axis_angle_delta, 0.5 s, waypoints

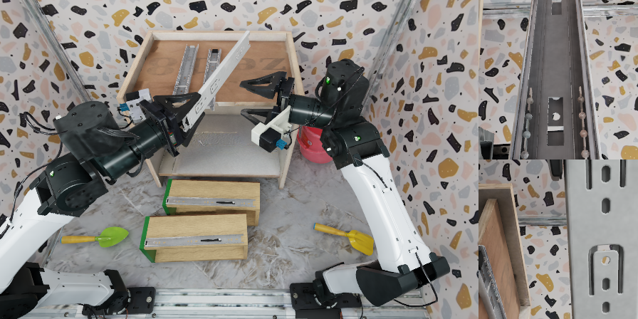R 273 -73 526, 34 94 -2, 2 1 100, 66. L 231 27 545, 69 -72 5, -3 4 100, 40. Camera -160 -49 878, 62 -1 -79, -2 -100 0

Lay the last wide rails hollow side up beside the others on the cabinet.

right position: -4.1 -10.8 -3.1; rotation: 0.27 -0.76 0.59 1.8; gripper: 6.6
left position: 3.5 3.0 -0.6; rotation: 0.81 -0.50 0.30 22.2; gripper: 0.0
